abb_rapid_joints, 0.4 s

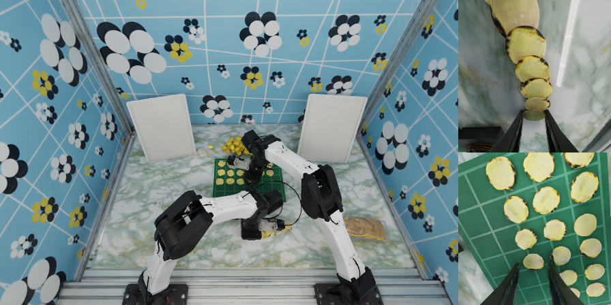R joints 32 140 124 -64 -8 -39, 426 -18 30, 6 19 -98, 95 -32 -1, 42. L joints -57 116 80 -54 -1 33, 201 -4 13, 0 2 -100, -100 0 0, 32. Camera -114 62 882, 62 1 -78, 0 -100 -1
T_ROB_R: MoveAbsJ [31.7,140.4,124.0,-64.4,-7.8,-39.4], vmax, fine, tool0;
T_ROB_R: g_MoveTo 42.0;
T_ROB_L: MoveAbsJ [-57.1,116.3,80.4,-54.1,-0.7,32.6], vmax, fine, tool0;
T_ROB_L: g_MoveTo 32.1;

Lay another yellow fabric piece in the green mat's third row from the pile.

T_ROB_R: MoveAbsJ [27.9,121.1,99.5,-56.6,-11.5,-42.5], vmax, fine, tool0;
T_ROB_R: g_MoveTo 51.3;
T_ROB_L: MoveAbsJ [-47.8,95.3,72.3,-55.6,8.4,37.9], vmax, fine, tool0;
T_ROB_L: g_MoveTo 21.4;
